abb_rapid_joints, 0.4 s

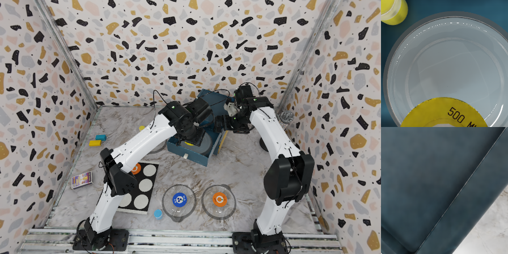R joints 11 104 102 -68 -16 5, 394 -182 211, 28 33 -90, 19 -94 -29, 93. L joints -52 126 141 -84 -14 -26, 338 -37 228, 40 -11 -91, -36 -93 -4, 62. Camera -139 -43 866, 64 1 -77, 2 -100 0
T_ROB_R: MoveAbsJ [11.1,103.6,102.0,-68.0,-16.2,5.4], vmax, fine, tool0;
T_ROB_R: g_MoveTo 93.4;
T_ROB_L: MoveAbsJ [-51.5,125.8,140.9,-84.2,-13.7,-25.8], vmax, fine, tool0;
T_ROB_L: g_MoveTo 61.8;

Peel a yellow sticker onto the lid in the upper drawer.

T_ROB_R: MoveAbsJ [11.1,102.2,102.5,-67.0,-17.6,5.6], vmax, fine, tool0;
T_ROB_R: g_MoveTo 94.0;
T_ROB_L: MoveAbsJ [-51.6,126.8,143.6,-85.0,-12.1,-24.4], vmax, fine, tool0;
T_ROB_L: g_MoveTo 55.5;
